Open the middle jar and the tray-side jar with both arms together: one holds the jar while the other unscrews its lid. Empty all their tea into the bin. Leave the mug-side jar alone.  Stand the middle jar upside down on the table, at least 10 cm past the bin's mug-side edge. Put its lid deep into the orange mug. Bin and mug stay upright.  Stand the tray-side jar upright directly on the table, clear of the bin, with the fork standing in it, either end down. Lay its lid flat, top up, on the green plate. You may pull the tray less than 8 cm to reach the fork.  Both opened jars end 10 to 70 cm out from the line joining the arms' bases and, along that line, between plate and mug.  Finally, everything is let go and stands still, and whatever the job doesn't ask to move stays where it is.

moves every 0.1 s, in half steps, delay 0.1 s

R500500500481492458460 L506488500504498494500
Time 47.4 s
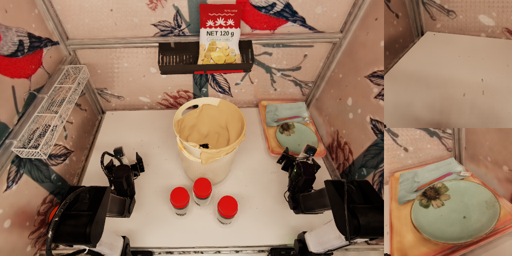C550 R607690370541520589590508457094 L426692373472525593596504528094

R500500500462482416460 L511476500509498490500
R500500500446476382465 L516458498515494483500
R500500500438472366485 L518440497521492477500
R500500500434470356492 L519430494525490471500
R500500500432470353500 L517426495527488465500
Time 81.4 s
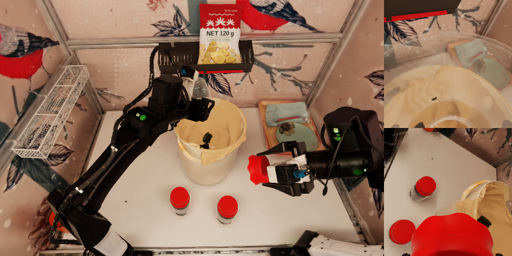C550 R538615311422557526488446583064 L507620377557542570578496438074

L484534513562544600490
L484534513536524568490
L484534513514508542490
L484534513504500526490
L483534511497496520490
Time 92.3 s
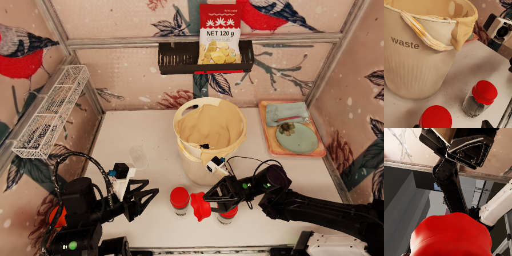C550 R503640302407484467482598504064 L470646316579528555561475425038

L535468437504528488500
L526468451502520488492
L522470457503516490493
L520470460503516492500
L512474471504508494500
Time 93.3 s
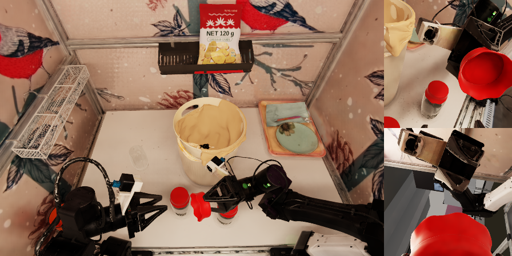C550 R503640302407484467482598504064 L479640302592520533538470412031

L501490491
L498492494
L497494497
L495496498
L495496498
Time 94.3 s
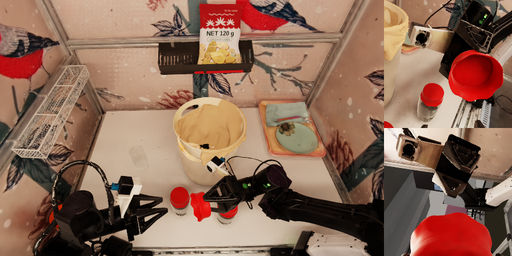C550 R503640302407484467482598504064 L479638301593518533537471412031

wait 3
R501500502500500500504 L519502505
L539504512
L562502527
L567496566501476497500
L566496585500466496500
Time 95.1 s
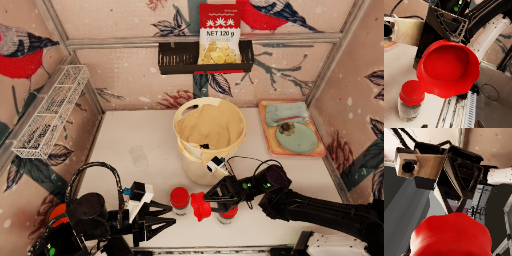C550 R503640302407484467482598504064 L488641297596521520526471408031

L563494576502470495500
L553486556503478492500
L549480541504484490500
L538482530504488490500
L527486524503490492500
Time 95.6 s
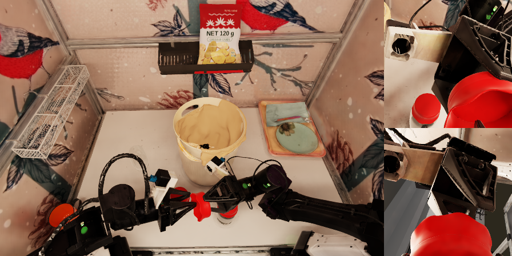C550 R503640302407484467482598504064 L499644306593522530535471411031

L516484517501492493495
L509484512501494493495
L506488509500496496500
L505492507
L505494507
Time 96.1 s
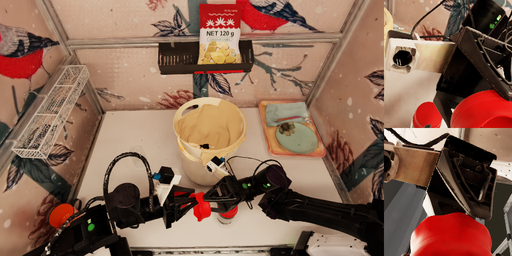C550 R503640302407484467482598504064 L500642308593520532537472411026

L506494504
L504494505499498498494
L501494504501498497494
L501494502501498497489
L500496500501500497489
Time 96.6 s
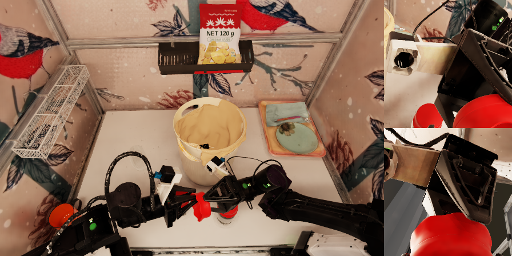C550 R503640302407484467481598504064 L501642309592519533537471412017

L500498500500500500491
L499500503500498500494
L499500503500498500495
L499500503500498500495
L497500503500498500495
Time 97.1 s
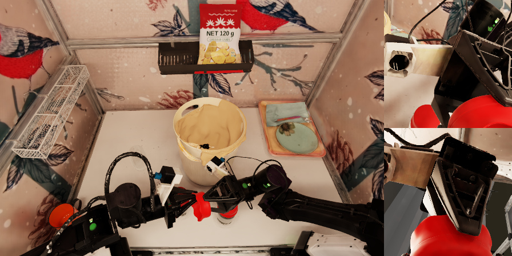C550 R503640302407484466482598502064 L501642308593519531536471411007

L498500505500496500495
R498500501503502501523 L498500505498496501504
R498500501503502501523 L498500505
R499502498502500499514 L498498505499496498504
hold
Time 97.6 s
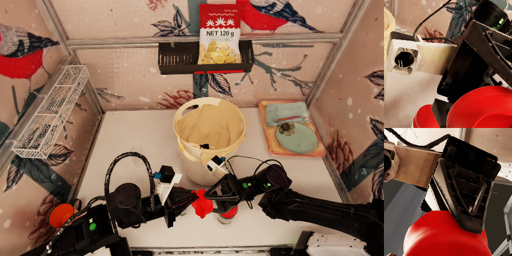C550 R503640302407483467481598505085 L501642309592519535539471413004

L502498495
L501498493
R517502504497502497505 L480496488501504502500
R535506512494504496505 L457494485
R549510515489508489507 L432498486500498511500
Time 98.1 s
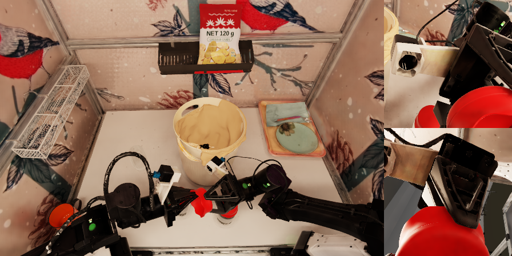C550 R504641302407484467482598504089 L499642310591519536540470413004

R554512522485514484500 L418502490499496520500
R545514516480518476500 L416512499497492531500
R534522514472522468500 L420534510494490543500
R526534517467524461500 L425552511490490551500
R519538527463530457500 L429556511487492553500
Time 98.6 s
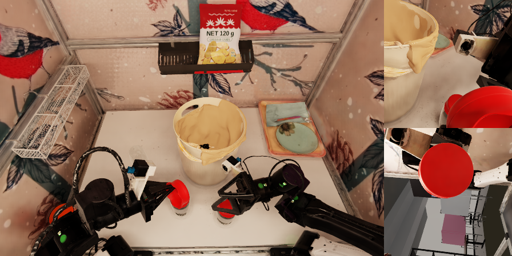C550 R513641302403493476493600497093 L480639315581529551558477422004

R518534534465534456500 L433558510487494553500
R522532532465536456500 L435556509487494553500
R525534531467538455500 L436552506486496551500
R527534530467538455500 L435546509487494548500
R528532527468536457500 L430546509487492548500
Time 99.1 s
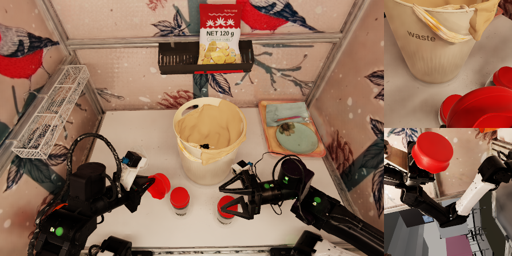C550 R517645306401514494515596477093 L465646324558554561576493435004

R531532524470536456500 L429546505486490546500
R532530522470536458500 L422546494484488545500
R533528517471534460500 L417546486481486544500
R525522514477526470500 L441536481486492534500
R525522514477526470500 L444538473482492531500
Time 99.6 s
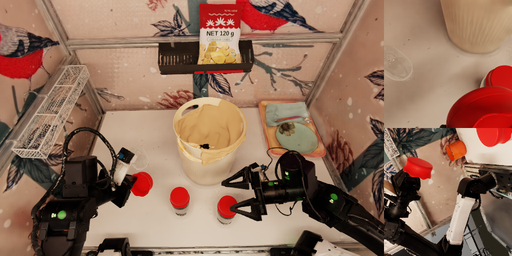C550 R522648309407537508531586459093 L449653327532571563584508447004

R525520514475528469500 L438540469480490530500
R520510513480524476500 L443536471480490525500
R523510514479526474500 L441540470476490527500
R526518516477528470500 L438544469475490529500
R522512513480526476500 L445538470477490524500
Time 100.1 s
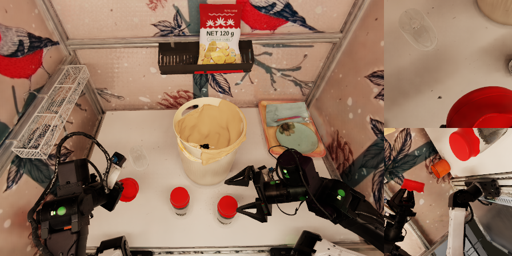C550 R525651310416553513538574445093 L437659324512580559588519456004

R522512513481526473500 L442544467476488527500
R525518514479526470500 L437550467474488526500
R522510513483524474500 L447548470474490521500
R520516513484522472500 L441546470474488521500
R519524510485520467500 L436546474473490524500
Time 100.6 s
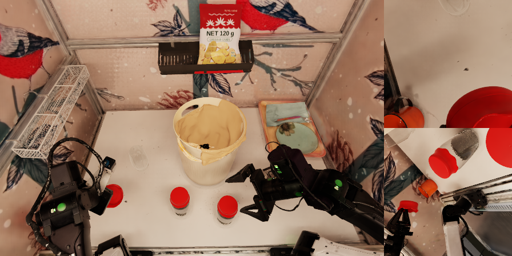C550 R528654311428567515543561433093 L424664321492585552589529465004

R515520511487518468500 L441542476476490520500
R515524511491514467500 L437536482478494520500
R515524511492514464500 L428532486479494517500
R513526512493512466500 L426532488479496517500
R512528513494510464500 L425530491477500513500
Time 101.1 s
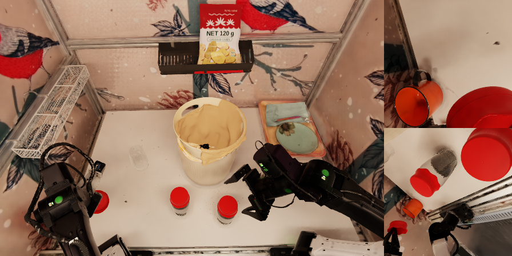C550 R528658312444582513551547428093 L409670319475589539589537472004

R513528512494510464500 L425528496477504513500
R511526511496510463500 L419524496479504513500
R513518510498510473500 L447516497484506509500
R516520509497510471500 L445512498486506508500
R517520510496510469500 L439508498485504510500
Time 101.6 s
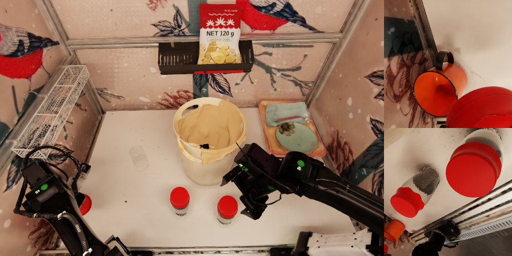C550 R528664313460591510558534426093 L394675319469591528587539470004

R511520511496508467500 L428508498485502510500
R513520510497508471500 L442504501487504510500
R516516509498508473500 L452500500488504509500
R517512506499508477500 L461496499490504508500
R516510507500508478500 L462498498491502506500
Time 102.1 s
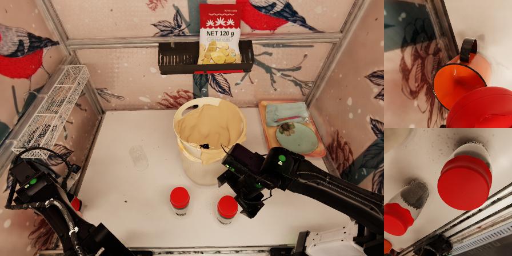C550 R527667315473596508562524425093 L382677319464591521585541468004

R516510507498508479500 L467500498491502504500
R516508507499508481500 L475500497493502503500
R514506507500508483500 L480498497493502503500
R515506505500508485500 L484498498494502500500
R515506505500508485500 L486498497494502500500
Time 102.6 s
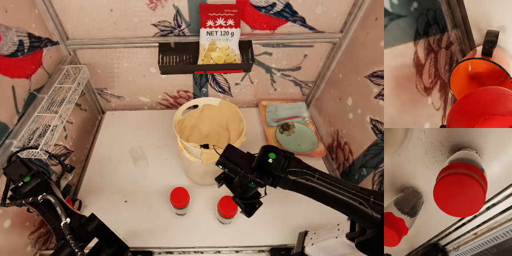C550 R527669315480598507563519425093 L376678319461590518584543468004

R513506506500508485500 L486500497494502500500
R513506506500508485500 L488500496493502499500
R512504504499506487500 L494500496495504498500
R512502504500506489500 L499498496495504498500
R512500504501506491500 L505498496
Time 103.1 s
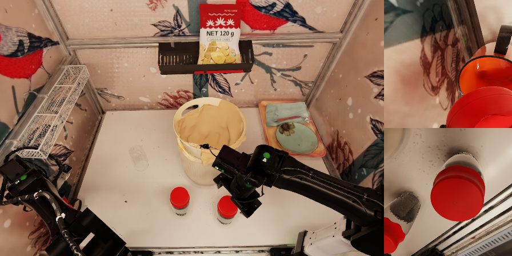C550 R527670315483598507563516424093 L373678320459590516584544467004

R512500504501506491500 L507498495497502497500
R512500504501506491500 L507498495
R512500504501506493500 L507498497
R510500503500504496500 L507500497
R507500501 L507502497
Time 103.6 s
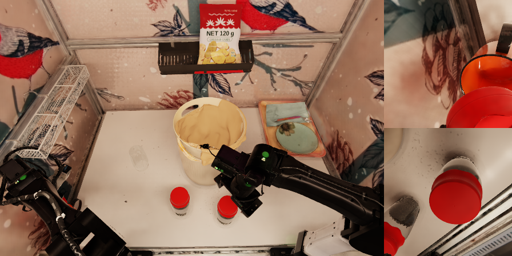C550 R528669316487599508562514423093 L373677320459590516583544467004

L507504495
L506504498
L504502499
hold
hold
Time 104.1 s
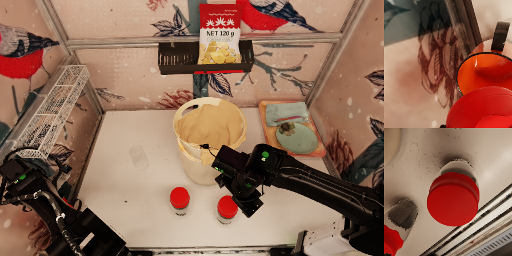C550 R529670315488599508562514423093 L374678319460591515584542466004

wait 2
L494512500500500500490
L487522501
L480540499
L478556498
L482566499
L486564503
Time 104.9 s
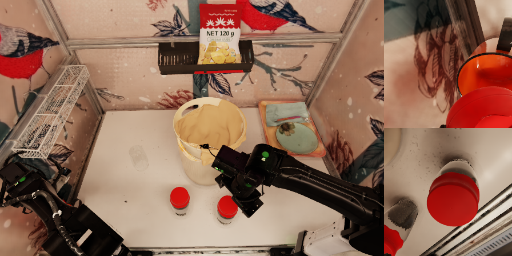C550 R529670315488599508562514423093 L371684318461591513585541466003

R498514501496500495500 L490558506
R497526503494502490500 L493554505
R499546507489502483500 L495554504
R501560508487504479500 L495556504
R503564507488504481500 L497556503
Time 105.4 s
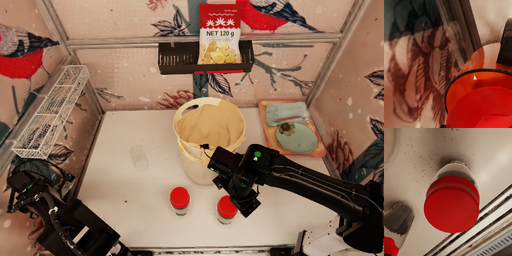C550 R528674316494600504563507422093 L370694318461591513584541465003

R507566506490504485500 L497556503
R507566501494502490496 L499554503
R506566500496502495500 L497552503
R504552500 L499542503
R503540501 L499532503
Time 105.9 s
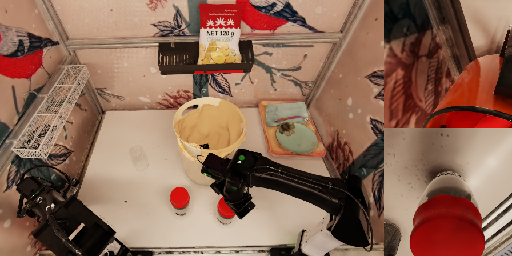C550 R529685316501600500562500422090 L370704318461591514584541465003

R501524504500502500491 L499520503
R503518501497502499491 L501514502
R506514500497502497494 L504514500
R508514499 L507514497
R510514498 L507514497
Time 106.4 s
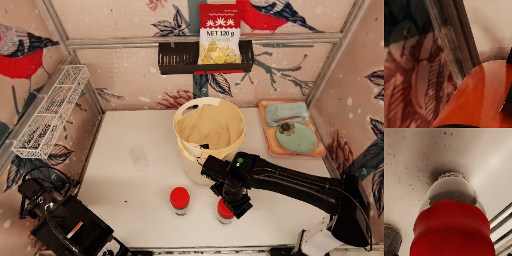C550 R527687317499600501562502421081 L369704319460590515584543466003

R509514496 L507516497
R509514496497500497491 L507512497501500497514
R505510496497500497491 L504508499501500497512
R501506497497500499482 L502502499502500499509
R499502498500500500482
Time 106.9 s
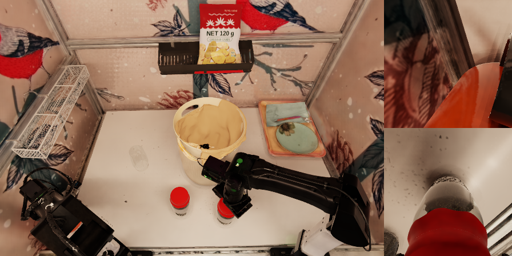C550 R529688317501600500561499421067 L370706318461591515584542466015

R499500498500500500482
R499500498500500500482
R499500498500500500491
R499500498500500500491
R505474496502500506491 L511476496
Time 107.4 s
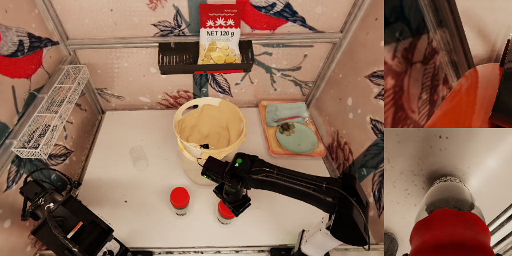C550 R529688317501600500561499421063 L370706318461591516584542466015

R510448492506500510490 L522454491
R516408487512500519490 L543422489502500499500
R524372484517500526490 L557400492504502499500
R526346483519500531490 L579396503508502493510
R529340482521500530490 L601408509511500485510
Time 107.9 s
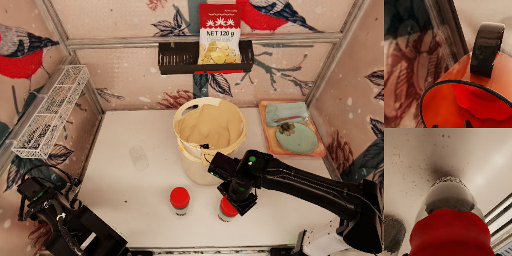C550 R531674316490599507561512421063 L376693318458589519582546466019

R532364483519502525490 L610436512513498478516
R531386486517504521490 L608454511512496476511
R529402491516504519490 L601462511513494478506
R520428496514504514490 L571472506510492483500
R520426501519506516490 L566466508511492485511
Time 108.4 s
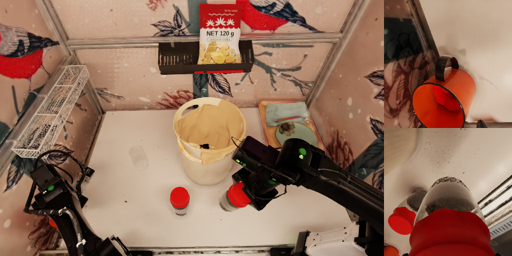C550 R535653314476596515557527422063 L395683322468591528585540465035

R519420505523508519490 L566460510514490486511
R519402510527508526490 L581452519517494484506
R516418507524508523490 L558460511515492490500
R516418509526508522490 L559462509514490488510
R517418510526510522490 L564462509514490486510
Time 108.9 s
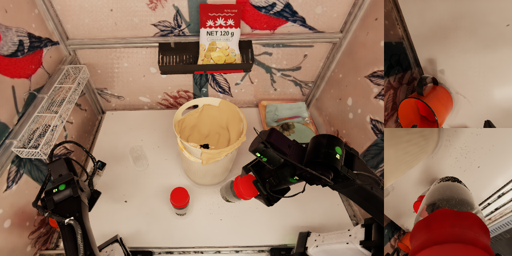C550 R538642314467591525550539423063 L407678324474590535588537469051

R517402515530512527490 L578452516517492484505
R513418512526510522490 L551458510515488490500
R516418513527510524490 L550458506517486489508
R517416515527510524490 L553458504516486487508
R516404519531512529490 L569448511523490487505
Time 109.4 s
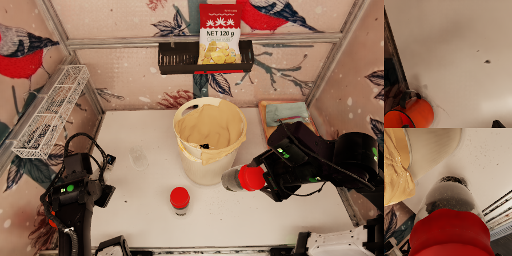C550 R539630316460584536542552426063 L421673328484589543590532469063

R515418516527510526490 L546454507520486490500
R510424526527512526490 L543456506521482487507
R506424536530512527490 L546454507522482485506
R498412550534512532490 L564446513527488483500
R498418544531510529490 L540454510523484487500
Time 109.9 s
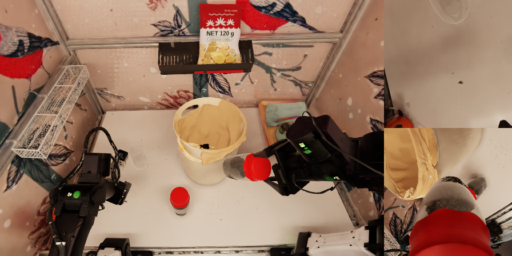C550 R541621319454576546533563430063 L436666330494584554591527469070

R495422547532508530490 L538450513525482486507
R490426551532506530490 L542446518528480484507
R485426560533506530490 L563436522533486480500
R483434543529502525490 L539446521530482484500
R481440533527498524490 L536444526531480481506
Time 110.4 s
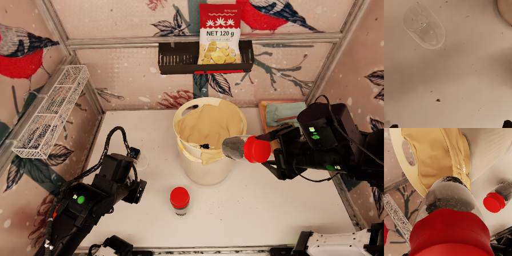C550 R541615327451566557522572435063 L449661331503578562593521470076

R483446528523498521490 L543440528533480480506
R486448529522500522490 L566434530536486477500
R488446520521498520490 L545440527531484481500
R491450514520498518490 L540438531532480478506
R490454508517498517490 L547432531534480478506
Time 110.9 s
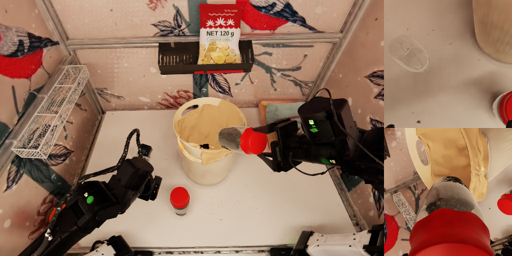C550 R540614331449562559519575437063 L460656333507570571595517474084

R494456507517498515490 L566424530539486474500
R496456506517498515490 L547436526532486477500
R496456506517498515490 L544434523533484474505
R498458505516500513490 L551428519535486473505
R497468503511500511490 L570422513538490472500
